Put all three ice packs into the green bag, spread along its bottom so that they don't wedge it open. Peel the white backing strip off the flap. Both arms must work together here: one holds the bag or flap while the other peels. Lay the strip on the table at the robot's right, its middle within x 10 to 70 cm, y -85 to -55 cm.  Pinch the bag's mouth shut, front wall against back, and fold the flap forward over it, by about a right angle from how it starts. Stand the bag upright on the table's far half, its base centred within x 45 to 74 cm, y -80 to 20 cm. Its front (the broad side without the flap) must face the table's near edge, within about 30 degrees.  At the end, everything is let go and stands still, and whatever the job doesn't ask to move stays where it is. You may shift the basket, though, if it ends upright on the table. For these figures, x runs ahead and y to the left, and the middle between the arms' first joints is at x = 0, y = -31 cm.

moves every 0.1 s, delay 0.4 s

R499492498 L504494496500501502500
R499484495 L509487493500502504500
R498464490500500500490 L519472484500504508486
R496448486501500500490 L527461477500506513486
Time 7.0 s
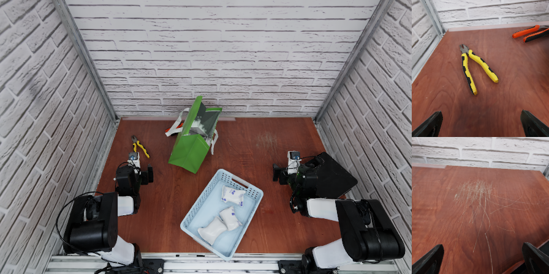C552 R589704372498542591600495504088 L426707373489544589599510507088

R486447483497496497489 L532454468499506517481
R478457480491492494494 L533456462496506519488
R465485474481485487500 L533462460493505521482
R457507470475481482500 L531462463492504523488
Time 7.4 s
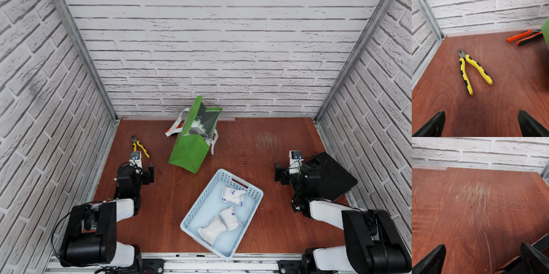C552 R588691369498539592600495504077 L434694370492537592599517502072

R451521466471477478500 L531461472492503525485
R451524465471475476500 L532462477493502526491
R452521466472475475500 L534464486494501527490
R453520466473475475500 L536464493496501528494
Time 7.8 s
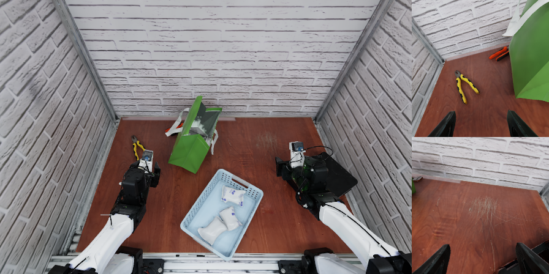C552 R575681364487549586597487522073 L449676359497532595594534491050

R454518465474474475500 L536465502497501528492
R456516465475474475500 L536463505499501527495
R459514466476475476500 L532465506501501524494
R461513466477476476500 L529467506501501521500
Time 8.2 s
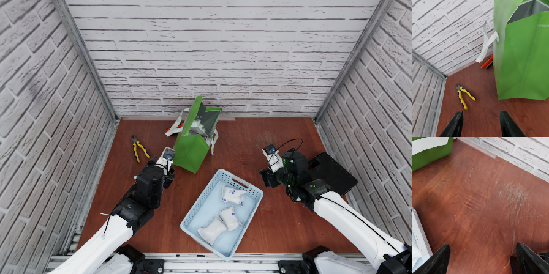C552 R558685356479570568584477550073 L465664355500534594584551482038

R468511468479479478500 L519475504501500517500
R473510470480481480500 L513480503501500514500
R484507475484485484500 L503488501500499510500
R491505479487488487500 L499492500500498507500
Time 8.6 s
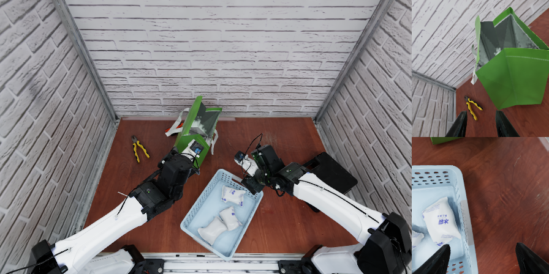C552 R540688349480588544560476576073 L480653357498533594570568477030

R499503483491493491500 L497495500500498504500
R503501487494496494500 L498495499500498503500
R504500491496498496500 L499495499
R503499494497498497500 L499494500
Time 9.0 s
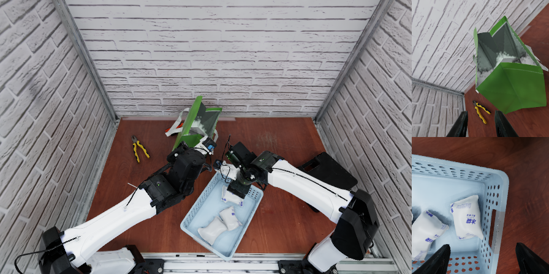C552 R530691343489596526541481589073 L484649358496532594562575477030

R501499495498498498500 L499495500
R501498496498498498500 L499497500
R500499497
R500499498
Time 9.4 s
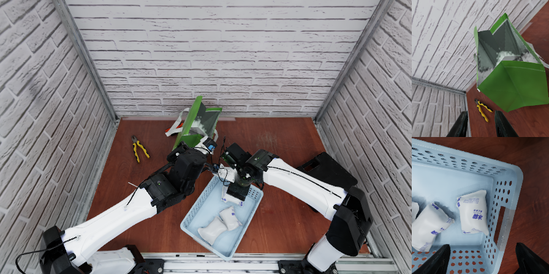C552 R531691341491597523539482590073 L483648358495532594561576477030

R500501498
hold
hold
hold
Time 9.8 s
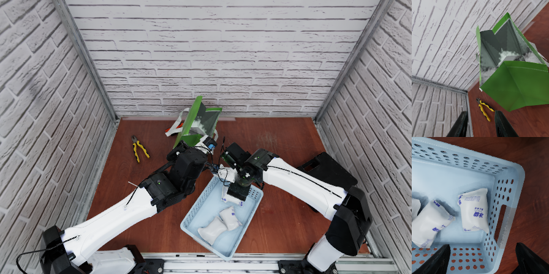C552 R531691341492597522538482591073 L483648358494532594560577478030

hold
R499506498501502503500 L500501505
R499512497503503505500 L500501510
R498527494505505509493 L500503521
R497534492508507513493 L501503530
R490537502509506514500 L502503531502500497500
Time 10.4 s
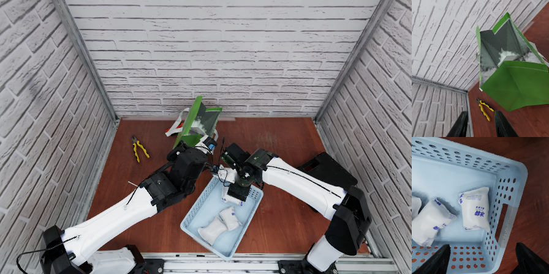C552 R531691340492597522538483591073 L483648358494532594560577478030

R482538514509506514500 L504502528502502497500
R479527521508504512500 L504500523502503496500
R483522519506503509500 L503498521503503496500
R488516514504503506500 L503498520503502496500
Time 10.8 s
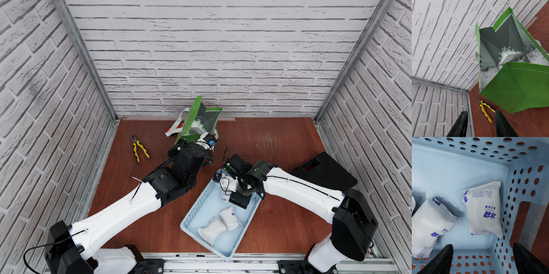C552 R533704335491597523541483590066 L482651365491534594559578478030

R493513511503503505500 L503499520502502497500
R496515508502503504500 L503500521502502497500
R498516507501503503500 L502500520502502497500
R498517505500502502500 L502498514502502497500
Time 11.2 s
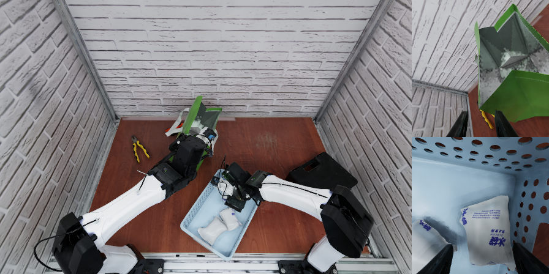C552 R528712340484594529543481588066 L482653371491533594559578478030

R499517505 L503497509502503497500
R501514503 L502495505502503497470
R503511500 L501494504502502497470
R504509498499502500460 L500495504502501497488
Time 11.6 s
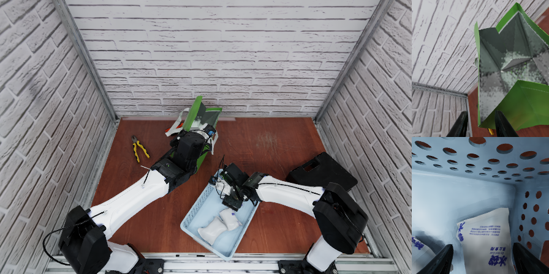C552 R526716342482593531544480588066 L482654376491534594559578478030

R505507498499502501460 L499497503501501497500
R505507497499502501473 L500497503501501497500
R505507498499502501473 L500497503501501497500
R504506497498502500473 L500497503501501498498
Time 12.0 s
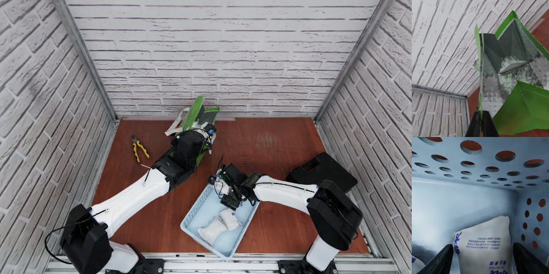C552 R525717343482593531544479587054 L483654377492533594559577478002

R504506497 L500497503
R504505497 L501496502
R504505497 L501496501
R504505497 L501496501
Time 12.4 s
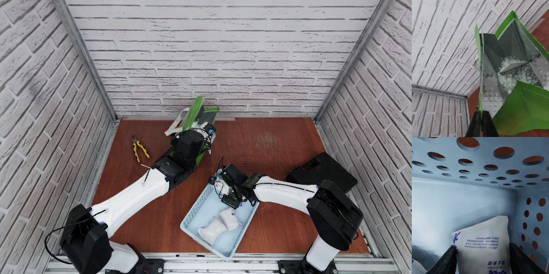C552 R525718343481593532544479587054 L483654377493533594559577477002

R504505497 L500497501
R504505497 L500497500
R504505497 L500497500
R504505497 L499498500
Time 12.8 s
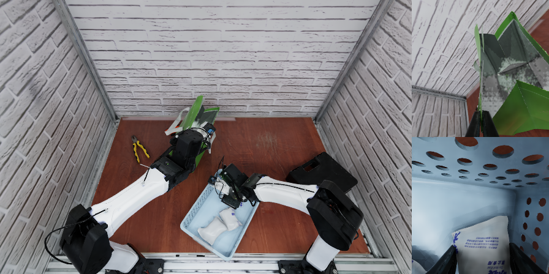C552 R525718343480593532545480587054 L483654377494534594560577477002

R504505497
R504505497
R504505497
R504505497
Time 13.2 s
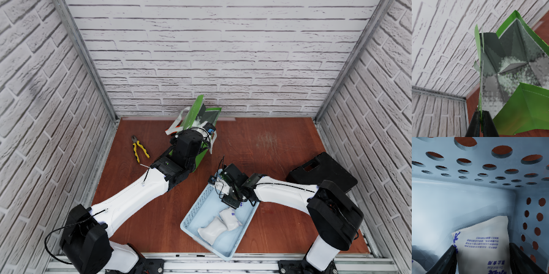C552 R525718343480593532545480587054 L483653378494533594560576477002

R504505497
R504505497
R504505497
R504505497
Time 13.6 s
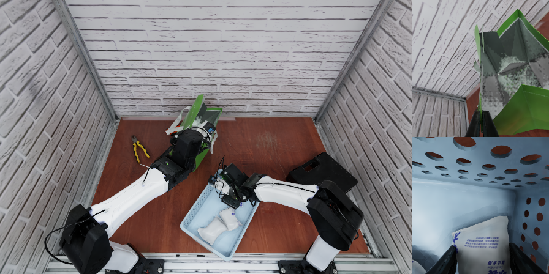C552 R525718344480593532545480587054 L483653378494533594561576477002

R504505497
R505500495 L499496500
R506496494 L500491499
R508485490 L500482500
R510474486 L500476499500501500498
R511459484 L497478502499506501498
R510446485 L495484504497512502498
R502431491502500502490 L491492508497522503498
R495421495504501504490 L491493509497530502498
R495427497503508510490 L494495510499537502498
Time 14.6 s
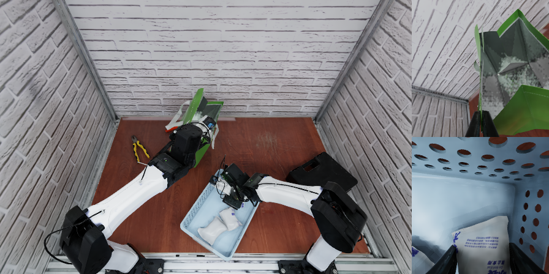C552 R529715340483594528547482587054 L483644379495529595562576480002

R500438495500515515490 L501499510499542502498
R505452495497525521490 L511503508500546503498
R505458498496532527490 L516503506502548503498
R505460502496537531490 L522503505505549504498
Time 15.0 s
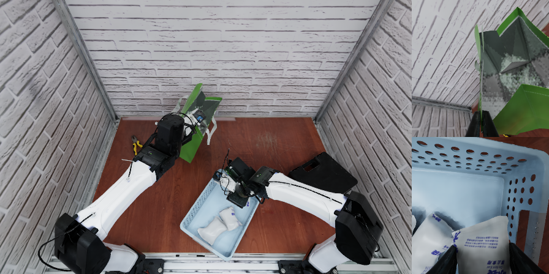C552 R528697338480594529550484585053 L473641385509531595557576469002

R504463503496538533490 L523504503508548505498
R500463506497539535490 L523504498511547506498
R498460508498540536490 L522503495513546506498
R496459511499541537490 L524503483516540508498
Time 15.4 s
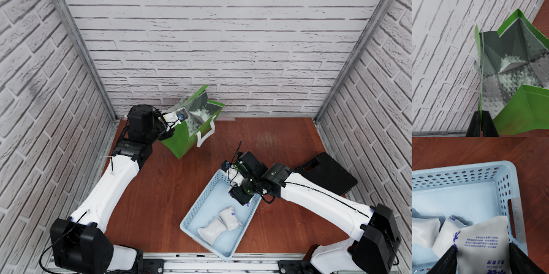C552 R532688335470590531573501568053 L469641390540532586541578452002

R495457514499541537490 L527504471518535509498
R491459519500541537490 L531508456520528511498
R487460522500541537490 L530512447521522512498
R484462526501542537490 L530511444522517511498
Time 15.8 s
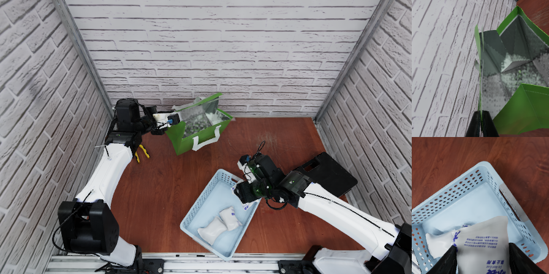C552 R534684334460583539590528533053 L470643393566528570517585450002

R481461527501543537490 L529505447523515510498
R481459529502544537490 L525507456521511509498
R482458531503544537490 L521512463518508509498
R485461531502544536490 L519516467516506509498
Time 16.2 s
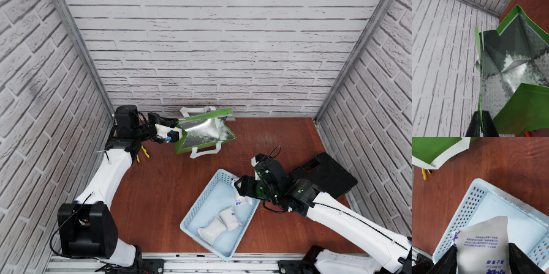C552 R532681336455574550583555494053 L477647381576525560498594465002

R487460530503543535490 L518518468515504508498
R489459529504540533490 L513517477512503506498
R489454527505537531490 L508515485508502504498
R491452525507530527490 L504513494505501503498
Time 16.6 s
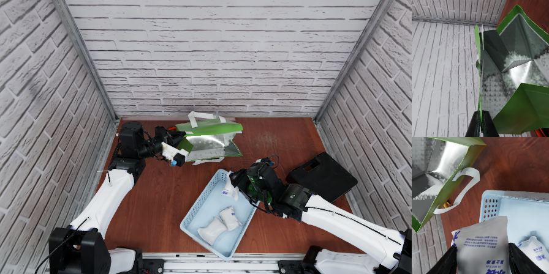C552 R526678341458565564556574462053 L483649368579520558487598485002

R493453521508524523490 L503515495502501502498
R496459516509517517490 L504513494
R497463512509511512490 L504510493
R497465510509507508490 L504508493499503500498
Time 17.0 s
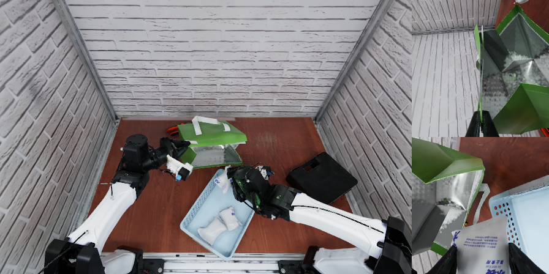C552 R523677346469560574524580445053 L486653363579518559482598495002

R496465509509505507490 L505508493499503500498
R496466509509504506490 L505509493498503500498
R495466508509503505490 L505509493498503500498
R496470507508503504490 L504508493498503500498
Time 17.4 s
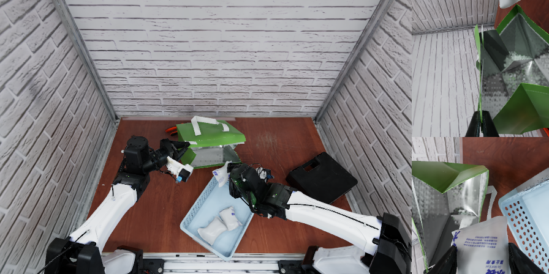C552 R523675347472557577510581443053 L486654363578517560481598497002

R499481505506502503490 L503504495
R501491502503501501490 L502500496
R502498500 L502499497
L501499498
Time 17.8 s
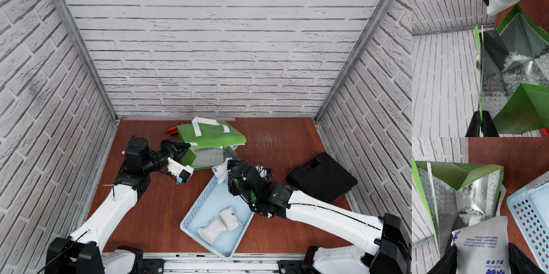C552 R522669349472552581505585447053 L486656363578518560481598496002

hold
hold
hold
hold
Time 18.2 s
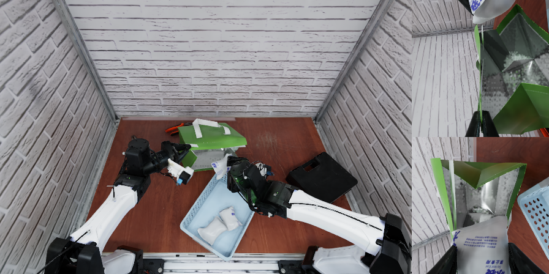C552 R522667350473549582503586449053 L487656362579518558481598496002

hold
R500502499
R500503499
R500503499
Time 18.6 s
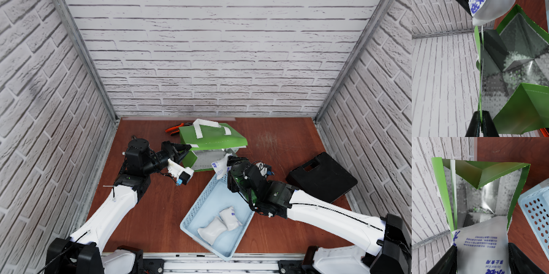C552 R522666350472549583503586450052 L487656362580517558481598496002

R500504503
R500506507498499499490
R498511514
R496514520497499499490
R491520524
R487521524
R484517523
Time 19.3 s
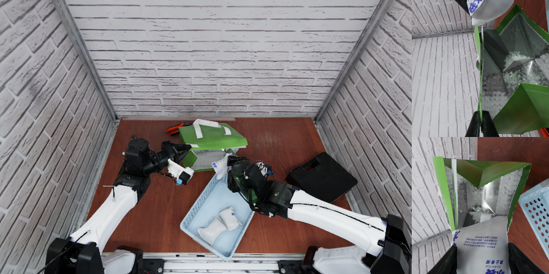C552 R522666351472549582504586450052 L487656362580517558481598496002

R483513523501498502490
R487505518502498503490
R490499513502499503490
R492493509502499503515
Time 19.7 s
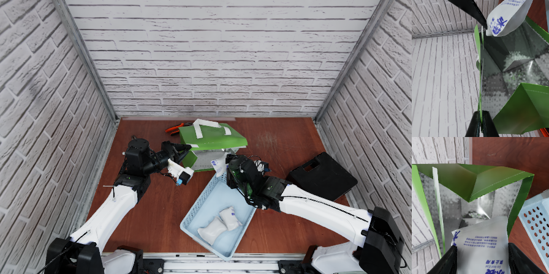C552 R521675358474553580506584446052 L487656361580518558481598496002

R493493508501499502515
R495493506501499502513
R497494503
R505489489
